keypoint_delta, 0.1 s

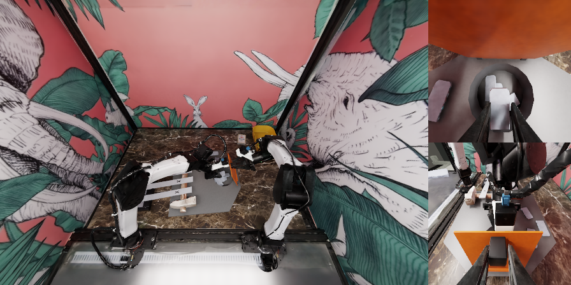R 116 610 356, -89 45 -7, -8 0 100, 24. L 35 710 354, 66 75 2, 9 -5 -99, 29. Camera 796, 1 77 64, 100 -1 0

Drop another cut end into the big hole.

R500500500499500514502500486 L500490503502497536507493479
